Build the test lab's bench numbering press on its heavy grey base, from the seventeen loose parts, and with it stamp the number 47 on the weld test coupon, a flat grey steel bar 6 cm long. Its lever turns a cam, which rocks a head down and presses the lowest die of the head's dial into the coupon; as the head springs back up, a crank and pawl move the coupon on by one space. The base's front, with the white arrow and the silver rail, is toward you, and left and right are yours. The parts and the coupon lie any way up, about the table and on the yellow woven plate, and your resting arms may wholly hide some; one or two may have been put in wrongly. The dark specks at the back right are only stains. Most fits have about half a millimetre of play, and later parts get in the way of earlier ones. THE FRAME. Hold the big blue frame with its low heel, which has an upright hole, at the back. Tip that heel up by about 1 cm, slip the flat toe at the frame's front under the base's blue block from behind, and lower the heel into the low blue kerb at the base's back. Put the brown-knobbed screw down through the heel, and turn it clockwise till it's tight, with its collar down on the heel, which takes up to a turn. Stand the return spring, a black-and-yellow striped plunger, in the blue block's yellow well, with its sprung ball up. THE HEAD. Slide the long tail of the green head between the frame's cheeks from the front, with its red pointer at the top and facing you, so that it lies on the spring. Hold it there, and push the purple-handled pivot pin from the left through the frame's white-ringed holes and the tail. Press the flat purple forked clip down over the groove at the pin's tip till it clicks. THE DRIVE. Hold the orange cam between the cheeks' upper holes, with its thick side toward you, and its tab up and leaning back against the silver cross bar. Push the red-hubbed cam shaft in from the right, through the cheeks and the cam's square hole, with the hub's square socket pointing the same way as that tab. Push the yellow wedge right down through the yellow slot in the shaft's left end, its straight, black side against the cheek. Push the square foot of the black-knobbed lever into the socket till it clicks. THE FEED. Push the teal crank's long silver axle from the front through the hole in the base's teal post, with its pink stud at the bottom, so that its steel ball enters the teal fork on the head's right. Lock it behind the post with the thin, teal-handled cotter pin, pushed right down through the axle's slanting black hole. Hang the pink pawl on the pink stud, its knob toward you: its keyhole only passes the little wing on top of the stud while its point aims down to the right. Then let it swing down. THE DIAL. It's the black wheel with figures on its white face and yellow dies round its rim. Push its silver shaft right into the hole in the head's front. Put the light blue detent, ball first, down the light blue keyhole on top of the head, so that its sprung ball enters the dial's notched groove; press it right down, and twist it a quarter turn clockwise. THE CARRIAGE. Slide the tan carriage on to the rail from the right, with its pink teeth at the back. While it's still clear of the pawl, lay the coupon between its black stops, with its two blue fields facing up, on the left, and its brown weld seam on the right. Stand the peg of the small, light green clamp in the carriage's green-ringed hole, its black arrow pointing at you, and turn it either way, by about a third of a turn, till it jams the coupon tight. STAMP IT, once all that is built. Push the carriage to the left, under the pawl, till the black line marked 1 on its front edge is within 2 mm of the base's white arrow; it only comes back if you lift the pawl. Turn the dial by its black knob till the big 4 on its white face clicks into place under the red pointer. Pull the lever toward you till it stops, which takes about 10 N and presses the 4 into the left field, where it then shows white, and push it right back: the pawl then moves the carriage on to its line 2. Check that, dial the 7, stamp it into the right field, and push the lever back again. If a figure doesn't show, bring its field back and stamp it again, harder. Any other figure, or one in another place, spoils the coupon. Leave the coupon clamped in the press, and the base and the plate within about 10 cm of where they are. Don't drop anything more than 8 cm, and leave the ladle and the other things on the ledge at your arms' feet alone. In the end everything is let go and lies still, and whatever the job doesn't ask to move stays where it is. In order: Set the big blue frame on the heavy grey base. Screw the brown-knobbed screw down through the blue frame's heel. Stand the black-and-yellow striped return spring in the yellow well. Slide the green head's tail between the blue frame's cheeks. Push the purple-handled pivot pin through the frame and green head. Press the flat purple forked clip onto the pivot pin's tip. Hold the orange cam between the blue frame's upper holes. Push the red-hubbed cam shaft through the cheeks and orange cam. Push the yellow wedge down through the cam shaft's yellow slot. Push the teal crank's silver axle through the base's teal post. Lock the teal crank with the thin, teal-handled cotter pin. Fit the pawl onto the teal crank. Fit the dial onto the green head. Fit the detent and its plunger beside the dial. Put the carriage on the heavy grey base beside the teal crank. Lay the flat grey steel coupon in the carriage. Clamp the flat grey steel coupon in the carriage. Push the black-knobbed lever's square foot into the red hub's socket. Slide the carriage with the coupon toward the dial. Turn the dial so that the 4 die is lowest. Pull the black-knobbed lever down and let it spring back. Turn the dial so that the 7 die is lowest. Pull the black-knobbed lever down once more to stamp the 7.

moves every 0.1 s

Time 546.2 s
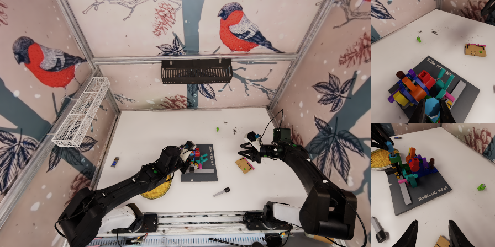C550 R565677354423551537544501590035 L505680347564549560567504426019

L500524496
L500521496
L499521496498500503500
L499521497498500503500
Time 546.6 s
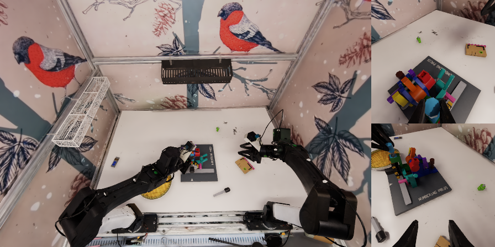C550 R565677354423551537544501590035 L505680347564547560567505426019

L499520496498500503500
L499520496497500503500
L499521496497500503500
L499520496497500503500
L499520496497500504500
L500500500500500500500
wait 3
L500499500
L500496500
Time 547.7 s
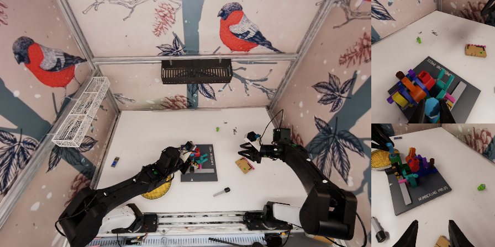C550 R565677354423551537544501590035 L505680347564547561567505426019

L500496500
L500498500
hold
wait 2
L500500500498500502500
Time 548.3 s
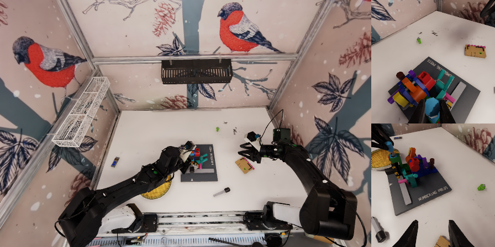C550 R565677354423551537544501590035 L505680347564547560567505426019

L499500500496500504500
L499500500496500504500
L499503500497500503500
L499504500
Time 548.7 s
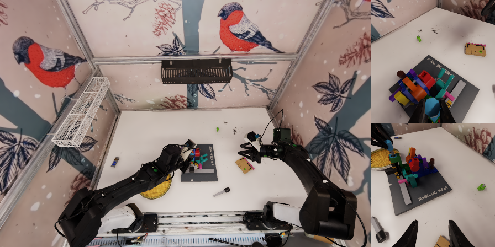C550 R565677354423551537544501590035 L505679347563550559567504426019

L500503500
L500503500
L500503500
L500503500
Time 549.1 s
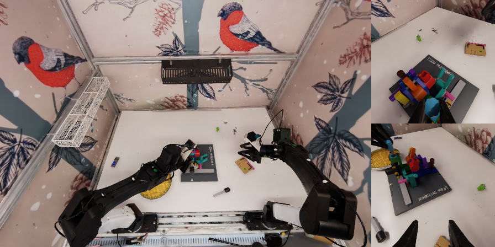C550 R565677354423551537544501590035 L505679347563551559567504426019

L500503500
L500503500
L500503500
L500503500
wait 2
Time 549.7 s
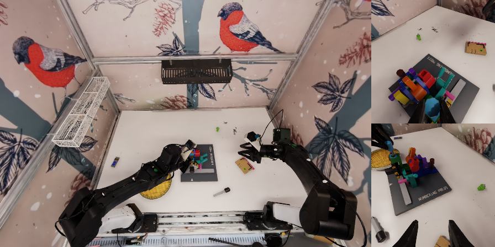C550 R565677354423551537544501590035 L505679347562552559567504426019

hold
L500502499
L499504498
L499507498
L500510497499500501500
L500511497
L499513497
L498513497
L498514497
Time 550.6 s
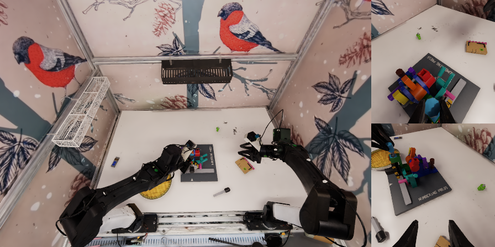C550 R565677354423551537544501590035 L505680347562552559567504426019

L500500500500500500500
hold
hold
hold
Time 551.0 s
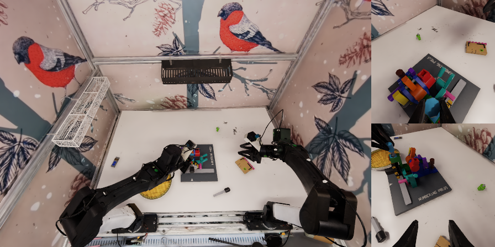C550 R565677354423551537544501590035 L505680347562551559567504426019

hold
hold
L500499500
L500498500
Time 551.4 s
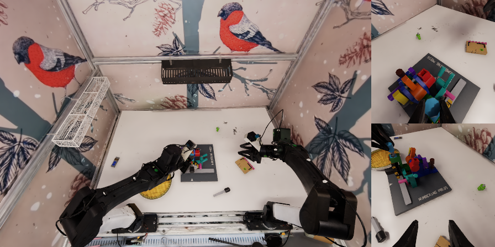C550 R565677354423551537544501590035 L505680347562552559567504426019

L500498500
hold
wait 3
L500498500500500500500
L500497500498500501500
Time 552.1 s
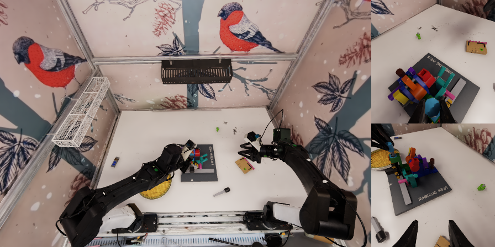C550 R565677354423551537544501590035 L505680347562553558567504426019

L500498500
hold
hold
hold
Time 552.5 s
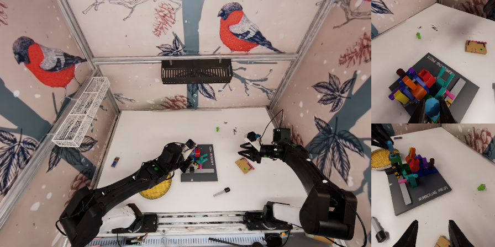C550 R565677354423551537544501590035 L505679347561554558567504426019

hold
L499502499
L499503498
L499506498499500501500
L500509497498500502500
L499511497
L498513497
L498513498
L498516499
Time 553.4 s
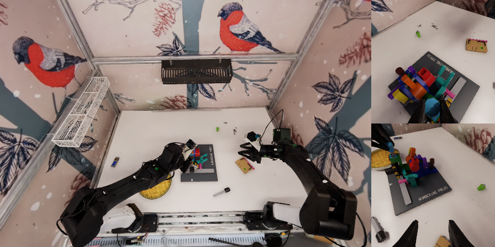C550 R565677354423551537544501590035 L505680347561554557567504426019

L499518498
L500500500500500500500
L500500500
hold
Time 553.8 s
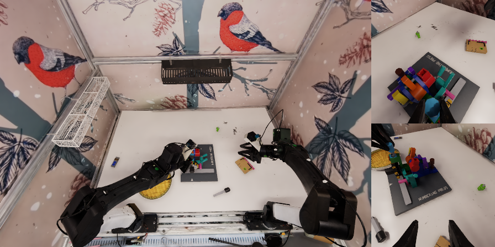C550 R565677354423551537544501590035 L505680347562554558567504425019

hold
hold
L500499500
L500497500
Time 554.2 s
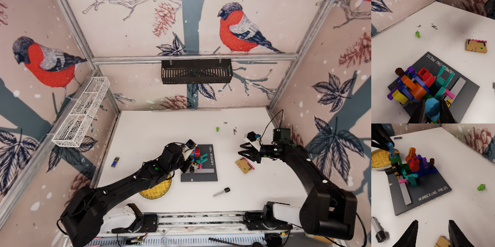C550 R565677354423551537544501590035 L505680347561554557567504425019

L500497500
hold
hold
hold
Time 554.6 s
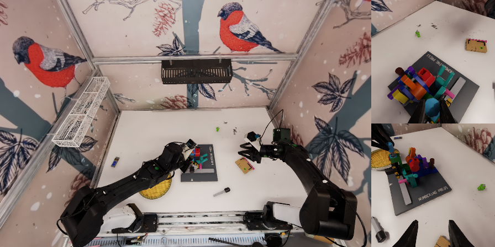C550 R565677354423551537544501590035 L505680347561555557567503425019

L500498501
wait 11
L500498500
L500497500499499500500
L500497500
hold
hold
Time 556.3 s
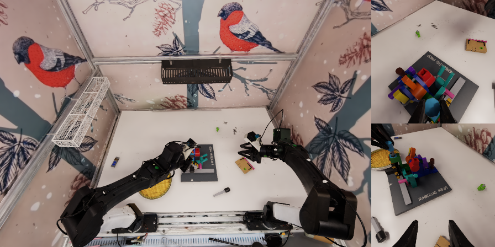C550 R565677354423551537544501590035 L505680347561555557567503426019

hold
hold
L499502499
L498503498
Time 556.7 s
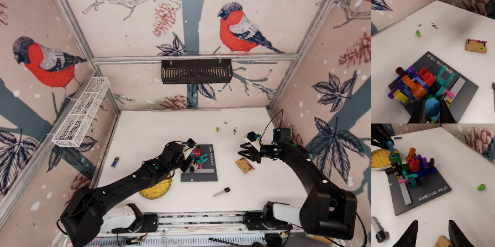C550 R565677354423551537544501590035 L505680347561556557567503426019

L499506497
L500509497499501502500
L500510496
L499513496
L498516496
L497517496
L498519497
L498520497
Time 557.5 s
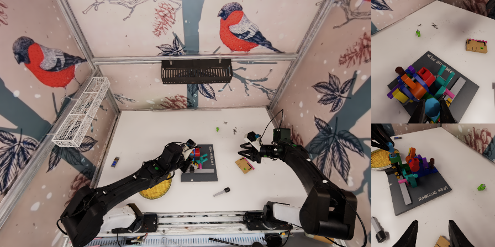C550 R565677354423551537544501590035 L505680347561555557567503426019

L498520498498501503500
L498520498498501503500
L498520497498501503500
L498520497498501503500
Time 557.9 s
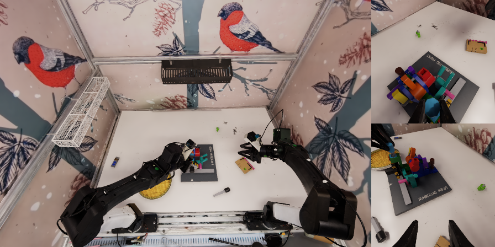C550 R565677354423551537544501590035 L505681347561554557567502426019

L500500500500500500500
hold
L500500499
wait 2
L500500499498494497500
L500499499495487494500
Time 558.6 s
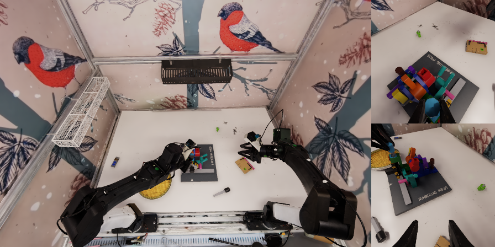C550 R565677354423551537544501590035 L505681347560554559569501428019

L499500499496481495500
L499500499497478496500
L500500499498477498500
L500501499497476498500
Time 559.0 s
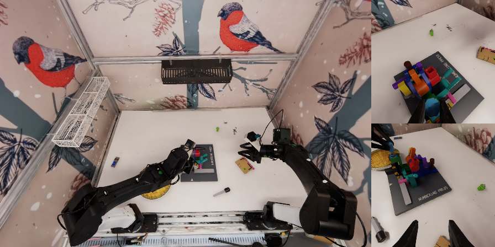C550 R565677354423551537544501590035 L504680347546554570583500445019

L501501499497475499500
L501501499498474499500
L500502499498475499500
L500502499498475499500
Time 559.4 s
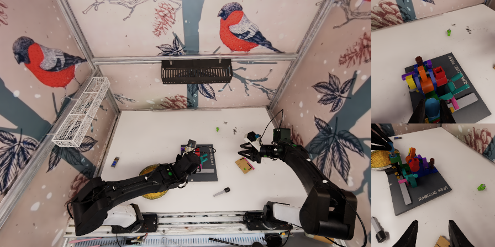C550 R565677354423551537544501590035 L504680347526556579595502468019

L500502498499483498500
L500502498499490498500
L500502497499496497500
L502502497
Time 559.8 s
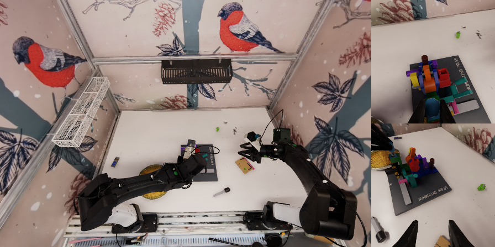C550 R565677354423551537544501590035 L504680348517556581598500479019

L502502497
L502502497
L503502497
L503502498
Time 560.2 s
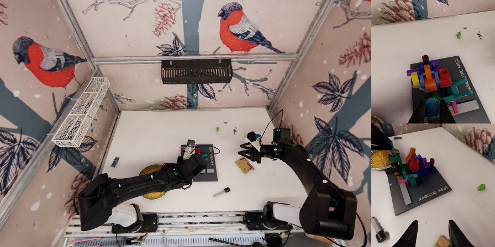C550 R565677354423551537544501590035 L504680347517555582598500480019

L503502498
L503502498
L503502498
L503502498
L503502498
L502502499
L502502499
L502502499
L502502499
L502502499
L502502499
L502501499
L502501499
L502501499
L502501499
L502501499
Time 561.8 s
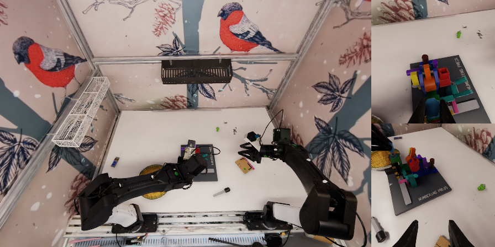C550 R565677354423551537544501590035 L504681347517556581598500480019

hold
hold
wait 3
L500502499501501501500
L501505498501502502500
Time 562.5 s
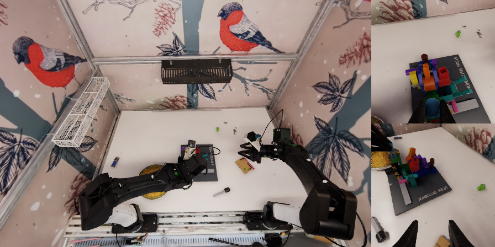C550 R565677354423551537544501590035 L504681347517556581598500479019

L500508497500502502500
L499511498
L498514498
L498515497499501502500
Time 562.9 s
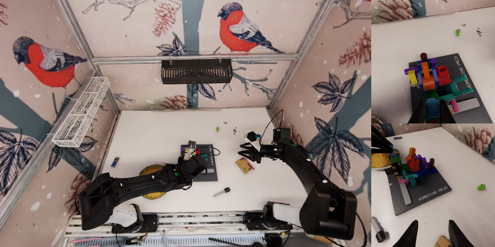C550 R565677354423551537544501590035 L504682347518556581598501478019

L498514497
L497514496499501503500
L496514496499501503500
L495515495498501504500
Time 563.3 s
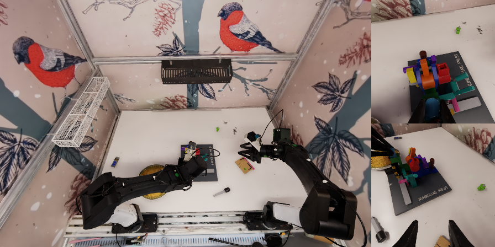C550 R565677354423551537544501590035 L504684347518557580597501478019

L495515495498501504500
L494516494497501505500
L494516494497501505500
L494516494497501505500
L494515494497501505500
L494515494497501505500
L494515494497501505500
L494515494497501505500
L494515495497501505500
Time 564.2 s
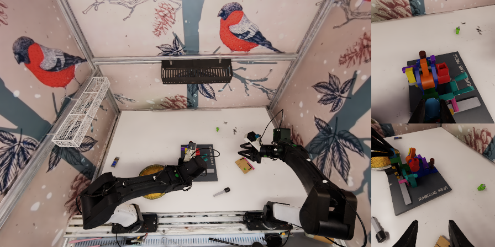C550 R565677354423551537544501590035 L505685347518556581597500478019

L494515495497501505500
L494515495497501505500
L493515495497501506500
L493515495496501506500
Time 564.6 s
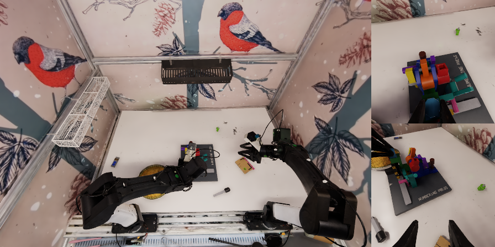C550 R565677354423551537544501590035 L505685347518555581598500478019

L493515495496502506500
L494515495496502506500
L493518492495510506506
L493522490494518506500
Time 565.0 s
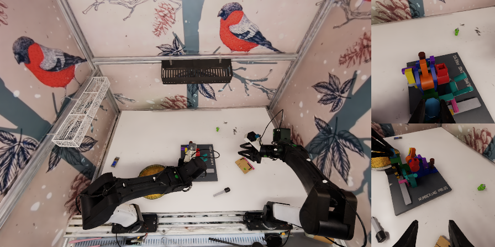C550 R565677354423551537544501590035 L505685346521554581597500475019

L493522489494524505500
L495521489493528505500
L496522489493529506500
L497523488493530507500
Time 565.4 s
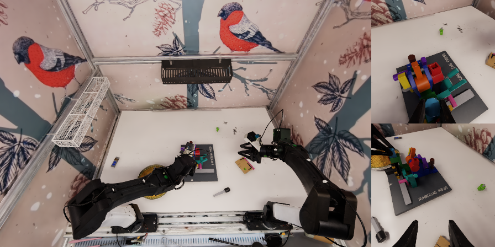C550 R565677354423551537544501590035 L505685347541553574589496454019

L497524487493530507500
L496525487493530507500
L496524486493530506500
L496523486493530505500
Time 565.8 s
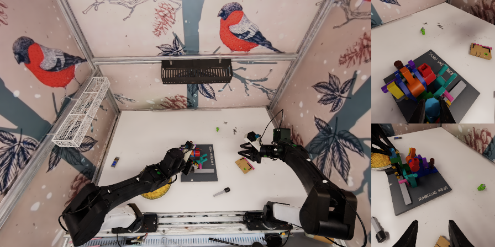C550 R565677354423551537544501590035 L505684347560553560573495432019

L496521487494529504500
L496519488495529503500
L497517489496529502500
L498515490496528502500
